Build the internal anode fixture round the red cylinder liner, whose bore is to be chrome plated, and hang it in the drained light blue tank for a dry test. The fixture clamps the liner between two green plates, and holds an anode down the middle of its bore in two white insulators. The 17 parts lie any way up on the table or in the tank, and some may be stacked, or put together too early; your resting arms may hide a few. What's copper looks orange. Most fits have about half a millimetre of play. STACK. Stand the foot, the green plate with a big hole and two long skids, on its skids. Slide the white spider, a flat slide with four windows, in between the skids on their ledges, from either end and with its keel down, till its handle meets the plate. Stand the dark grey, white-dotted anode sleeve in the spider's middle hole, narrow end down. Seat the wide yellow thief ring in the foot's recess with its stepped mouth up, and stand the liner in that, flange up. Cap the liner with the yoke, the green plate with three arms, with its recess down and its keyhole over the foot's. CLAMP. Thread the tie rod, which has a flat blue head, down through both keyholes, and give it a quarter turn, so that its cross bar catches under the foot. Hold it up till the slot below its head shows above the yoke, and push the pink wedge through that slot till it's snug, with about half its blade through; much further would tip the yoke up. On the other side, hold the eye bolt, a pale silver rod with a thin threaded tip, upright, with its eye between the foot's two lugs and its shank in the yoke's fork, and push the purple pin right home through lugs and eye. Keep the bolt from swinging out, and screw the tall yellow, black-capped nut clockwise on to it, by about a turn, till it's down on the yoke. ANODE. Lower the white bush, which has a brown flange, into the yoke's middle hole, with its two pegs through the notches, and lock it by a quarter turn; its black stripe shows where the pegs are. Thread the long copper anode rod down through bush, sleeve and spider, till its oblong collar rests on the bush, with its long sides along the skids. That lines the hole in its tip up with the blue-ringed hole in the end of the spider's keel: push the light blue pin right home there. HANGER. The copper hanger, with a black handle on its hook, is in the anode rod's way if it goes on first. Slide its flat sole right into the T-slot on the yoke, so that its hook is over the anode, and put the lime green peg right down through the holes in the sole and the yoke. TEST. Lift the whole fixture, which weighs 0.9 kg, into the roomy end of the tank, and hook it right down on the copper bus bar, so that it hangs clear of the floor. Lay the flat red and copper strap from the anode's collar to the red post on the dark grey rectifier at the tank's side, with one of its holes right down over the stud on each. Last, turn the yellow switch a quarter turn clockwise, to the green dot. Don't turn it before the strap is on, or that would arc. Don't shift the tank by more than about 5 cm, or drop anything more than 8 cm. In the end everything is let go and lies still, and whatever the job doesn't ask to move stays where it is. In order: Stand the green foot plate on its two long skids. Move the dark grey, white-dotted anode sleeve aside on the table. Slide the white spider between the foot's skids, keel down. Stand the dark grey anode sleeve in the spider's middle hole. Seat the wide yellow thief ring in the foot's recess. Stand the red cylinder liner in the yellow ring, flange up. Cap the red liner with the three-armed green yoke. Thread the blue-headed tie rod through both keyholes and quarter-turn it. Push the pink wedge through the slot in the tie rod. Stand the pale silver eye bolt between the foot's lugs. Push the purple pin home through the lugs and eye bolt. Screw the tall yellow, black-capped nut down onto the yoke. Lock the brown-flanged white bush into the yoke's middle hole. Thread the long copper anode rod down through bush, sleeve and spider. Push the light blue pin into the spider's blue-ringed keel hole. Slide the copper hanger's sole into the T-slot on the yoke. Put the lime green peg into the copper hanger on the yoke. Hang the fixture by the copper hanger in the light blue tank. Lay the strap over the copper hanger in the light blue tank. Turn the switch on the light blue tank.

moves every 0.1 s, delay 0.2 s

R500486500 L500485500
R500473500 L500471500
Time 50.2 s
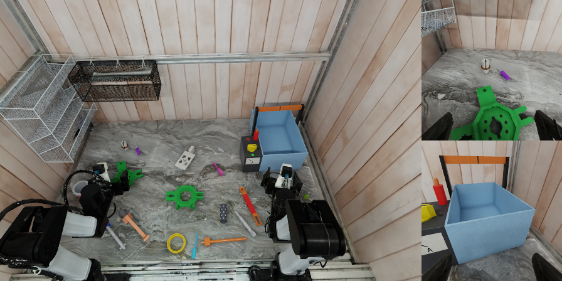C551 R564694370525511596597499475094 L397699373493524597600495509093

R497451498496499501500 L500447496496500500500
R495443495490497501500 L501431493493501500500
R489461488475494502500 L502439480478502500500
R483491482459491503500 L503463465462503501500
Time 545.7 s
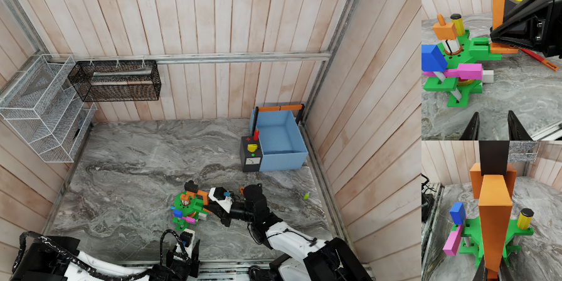C551 R490689334408526529530500595012 L482698307526543587596499471032

R496499503
R496499504
R495499504
R494499505
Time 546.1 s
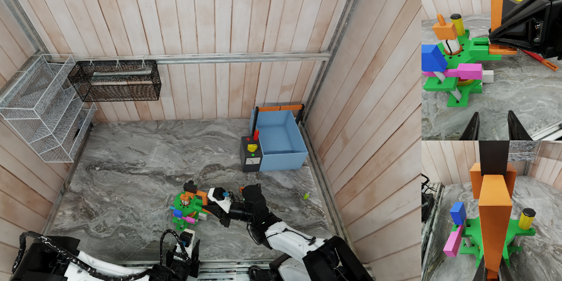C551 R489690334408526529530500595012 L482698307526543587596499471032

R493498505
R491498506
R491498506
R490498507
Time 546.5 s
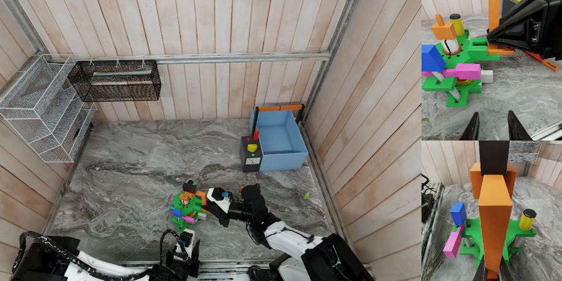C551 R488690334408525529530499595012 L482698307526543587596499471032

R491498507
R491498508
R491498508
R491498508
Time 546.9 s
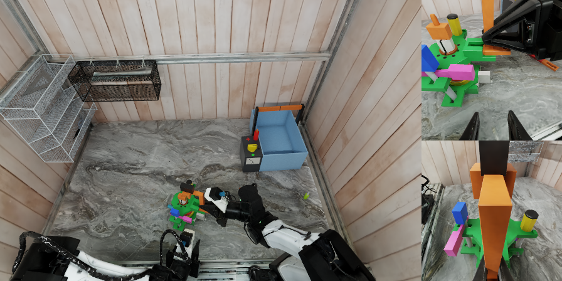C551 R486690334408525528529500596012 L482698307526543587596499471032

R500500500500500500490
R500500500
hold
hold
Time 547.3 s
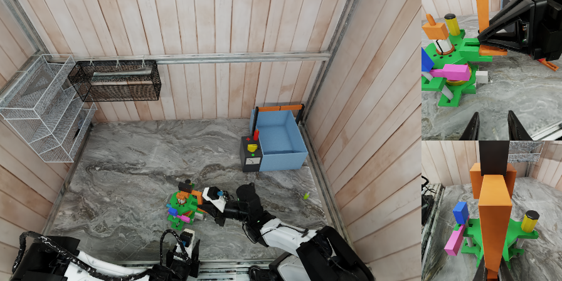C551 R485690334407525528529500596012 L482698307526543587596499471032

hold
R501500501500501499490
R502499501500503499490
R502499502500504499490
R501499502500505499490
R501501502499504499490
R501503502499504499490
R501502502499503499490
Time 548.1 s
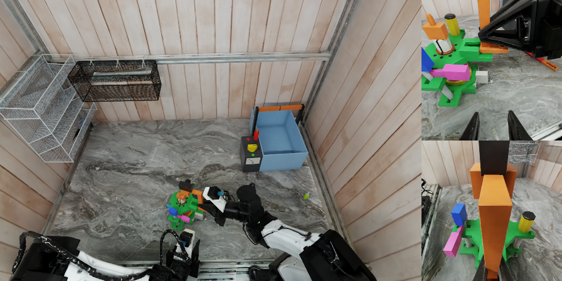C551 R485689335408525531532499595012 L482698307526543587596499471032

R499502502
R499500502
R498499502
R497499502
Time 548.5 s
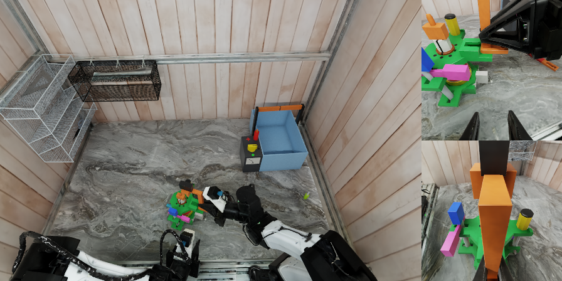C551 R486689335409527533534499594012 L482698307526543587596499471032

R497499502
R496499502
R496499503
R495499503
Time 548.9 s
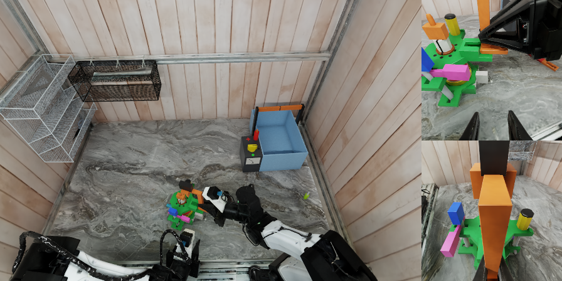C551 R485689335410527533534499594012 L482698307526543587596499471032

R495498504
R494498504
R493498503
R494498503
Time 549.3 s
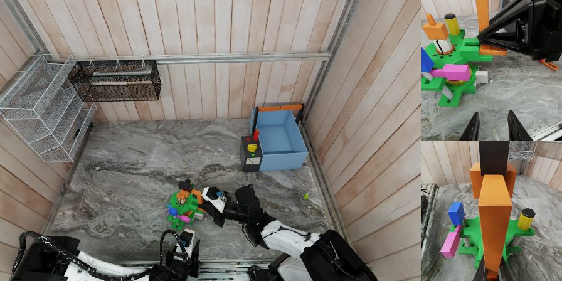C551 R485690335410527533534499594012 L482698307526543587596499471032

R495498504
R496498503
R496498503
R496498503
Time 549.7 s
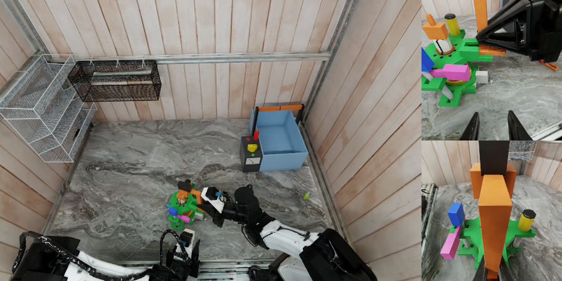C551 R484690335410527534535499594012 L482698307526543587596499471032

R496498503
R498498502
R499498501
hold
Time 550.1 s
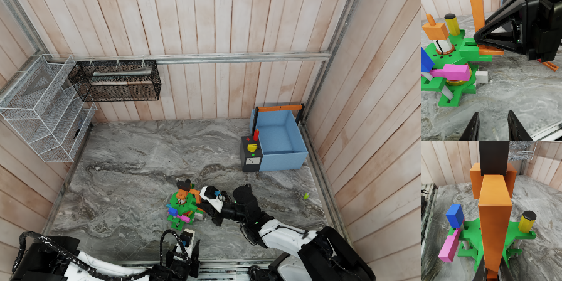C551 R483690335410527534535500594012 L482698307526543587596499471032

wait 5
R499498502501500501490
R499498502
R498498503
R498498504
R497498504
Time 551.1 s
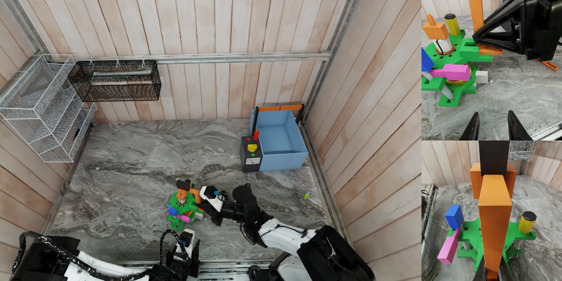C551 R483690336410527533535500594012 L482698307526543587596499471032

R497498504
R497498504
R497498504
R496498504
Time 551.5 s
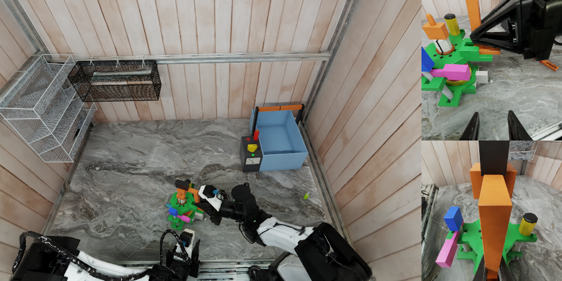C551 R482690336409527533534500594012 L482698307526543587596499471032

R496498504
R497498505
R497498504
R497498504
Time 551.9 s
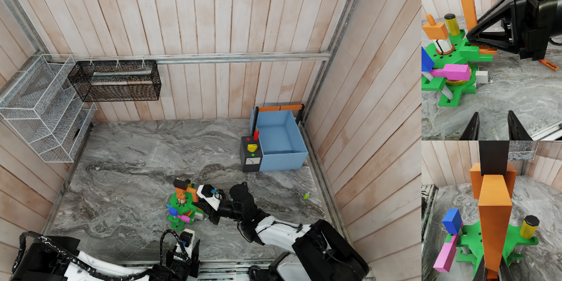C551 R481690337409527533534500594012 L482698307526543587596499471032

R497498504
R496498504
R496498504
R496498503
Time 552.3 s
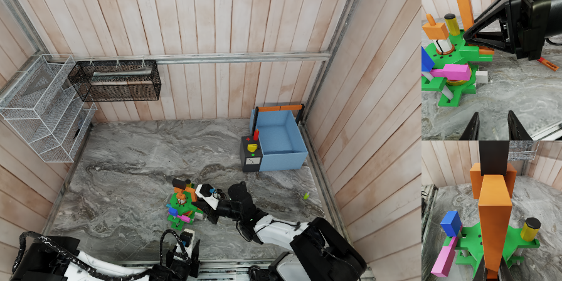C551 R480690337409527532534500594012 L482698307526543587596499471032

R497498502
R496498502
R496498501
R497498501
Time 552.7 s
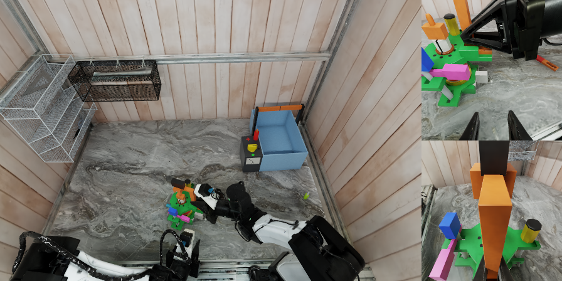C551 R479690337410527533534500594012 L482698307526543587596499471032

R498498501
R498498501
R498498501
R498498501
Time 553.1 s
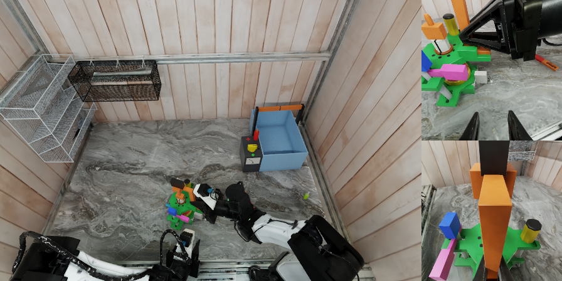C551 R478690337410527534535500594012 L482698307526543587596499471032

R499498501
R499498501
R499498500
R499498500
R500498500
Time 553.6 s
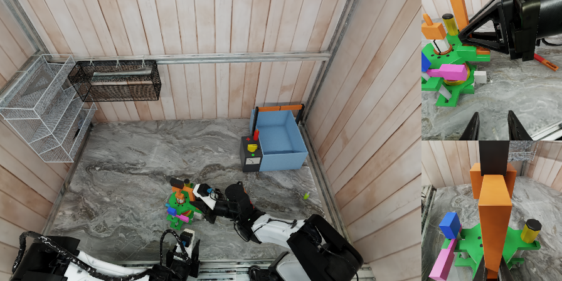C551 R478690337410527534535500594012 L482698307526543587596499471032

R500498500
R500498500
R500498500
R500498500
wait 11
R500498500501500501528
R500498500501500501528
R500500500501500500521
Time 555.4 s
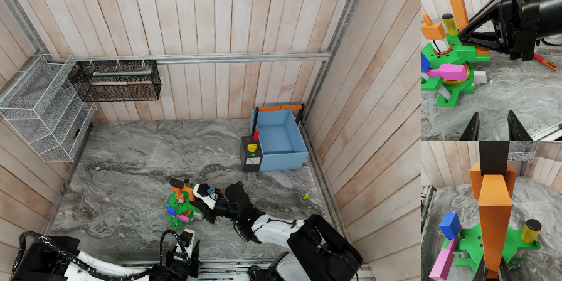C551 R478689338410527534535499594015 L482698307526543587596499471032

R501507498
R502510497497500497500
R502510497497500497500
R502510497497500497500
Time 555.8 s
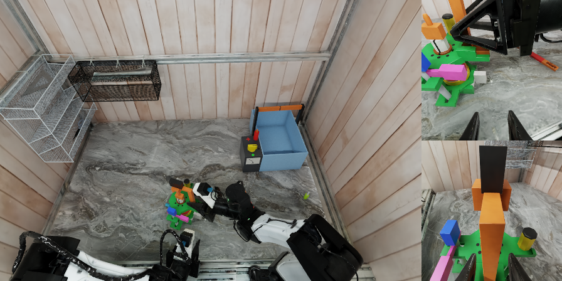C551 R477687338409523535535497594038 L482698307526543587596499471032

R502510497497500497500
R502509498497500498500
R502506498
R507504497
R512502495
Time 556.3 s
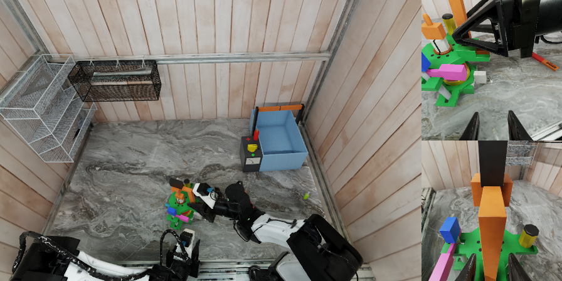C551 R477688338409524534535498594038 L482698307526543587596499471032

R515499494
R517498495
R516499496
R515502495
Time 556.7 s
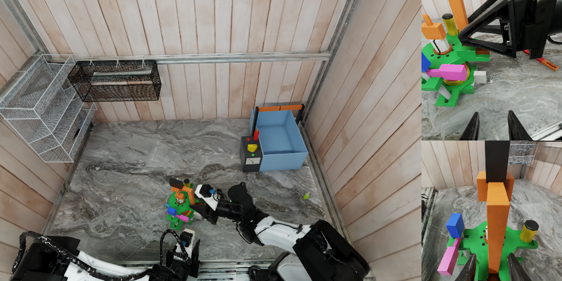C551 R480687336409525534535499594038 L482698307526543587596499471032

R514503495498499497500
R514503496498500497500
R515502496
R515501496
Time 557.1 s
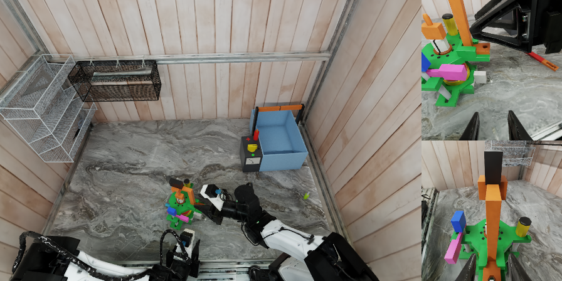C551 R484685335409524534535499594038 L482698307526543587596499471032

R516501496
R517501495498499498500
R520499494498499498500
R522497493498499497500
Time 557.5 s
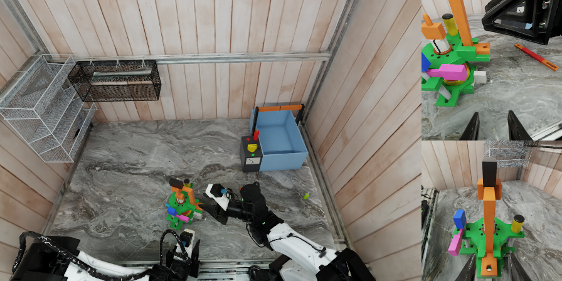C551 R488683335410524535536498593038 L482698307526543587596499471032

R529496495495503497500
R535496497493507496500
R540504510488517495500
R542512521484525494500
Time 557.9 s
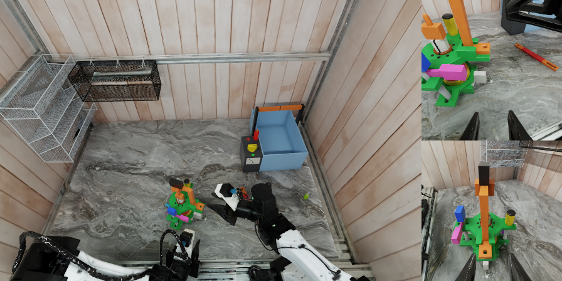C551 R497680334411526539539498592038 L482698307526543587596499471032

R542524531481532494500
R545529538480538494500
R548529539482541495500
R552527540485544495500
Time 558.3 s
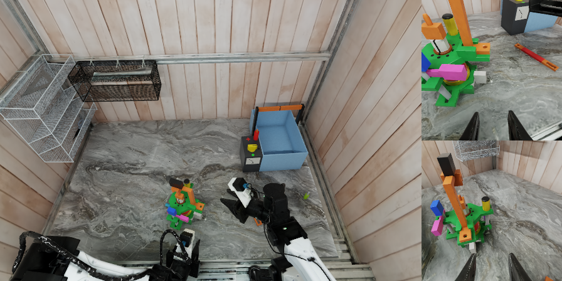C551 R509682339424534555560505580038 L482698307526543587596499471032

R557523537488546496500
R561522534490547496500
R565518529492548496500
R567517524494548496500
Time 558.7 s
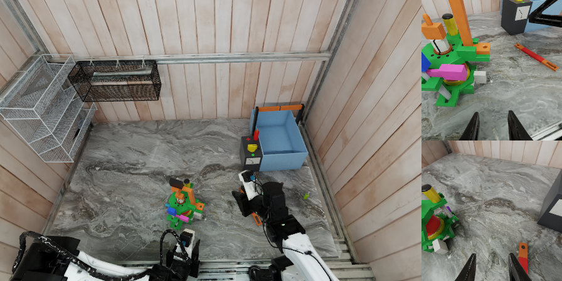C551 R521691349451549572586511550038 L482698307526543587596499471032

R569513518497548496500
R570511513499548496500
R571507507501548495500
R571505502503548494500
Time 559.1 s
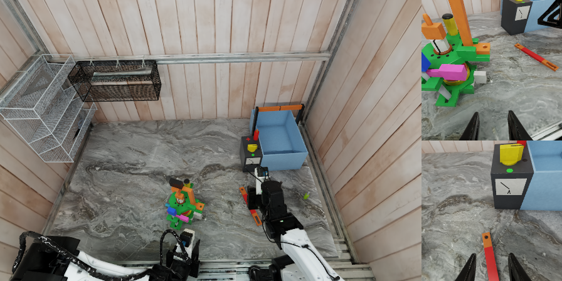C551 R538697355487558581599508509038 L482698307526543587596499471032

R571501496506548493500
R570498491508548492500
R568497486510548491500
R566496482511548489500
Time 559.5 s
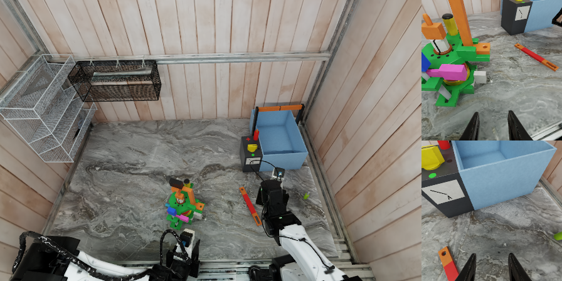C551 R555700356525557578595502468038 L482698307526543587596499471032

R559501483511542489500
R553505485512537489500
R541508490511528492500
R531508495510521493500
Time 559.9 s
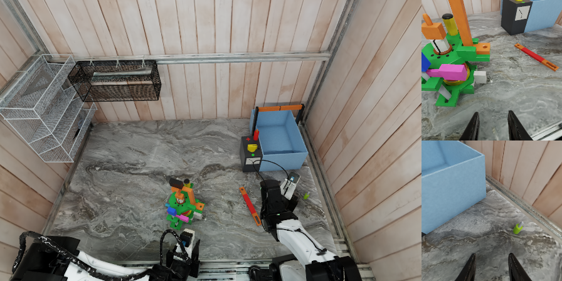C551 R571702352559550564575496434038 L482698307526543587596499471032

R522505499510515495500
R517505500509511496500
R514505499507508497500
R513505498506507498500
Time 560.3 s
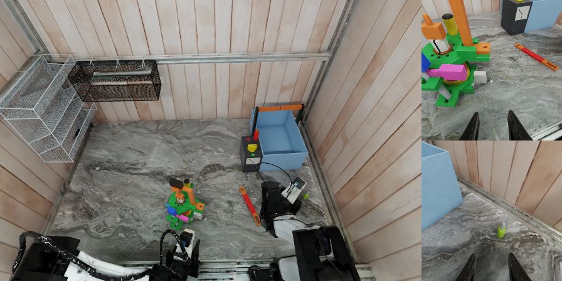C551 R578708351571544555563495423038 L482698307526543587596499471032

R512505498505506498500
R511506497504505498500
R510507496503505498500
R510508496502504498500
